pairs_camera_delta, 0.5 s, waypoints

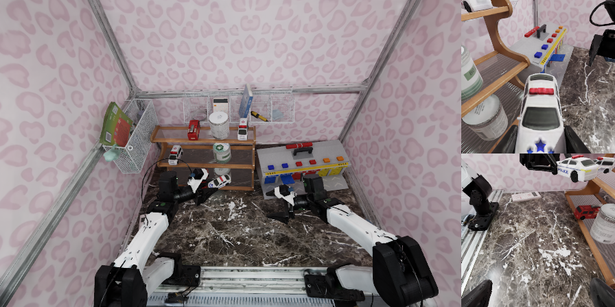R 157 205 768, -93 17 32, 10 -74 66, 88. L -73 131 787, 86 -19 48, 48 64 -60, 39. Camera 898, -5 -67 -74

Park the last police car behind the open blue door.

R: position x=-1 y=+3 z=-4 rotation rx=-1.0 ry=-1.9 rz=-0.2 grip=+1 | L: position x=+113 y=+57 z=-4 rotation rx=+2.5 ry=+18.1 rz=+19.8 grip=-39
